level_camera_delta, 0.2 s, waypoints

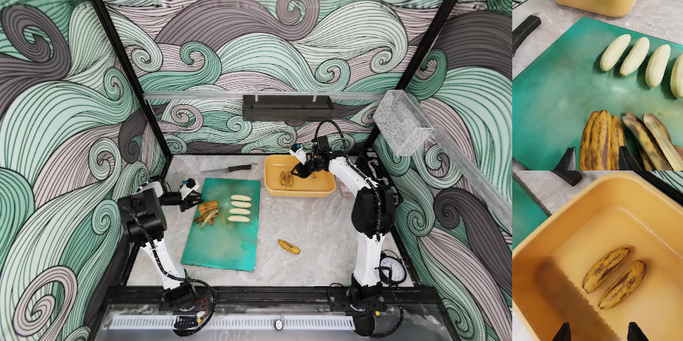R 189 746 639, -49 77 41, 70 7 71, 40. L -253 807 521, 79 51 34, 40 0 -92, 30. Camera 892, 0 76 65, 100 0 0

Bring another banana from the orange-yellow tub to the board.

R526509523498509497501 L500500500500500500501
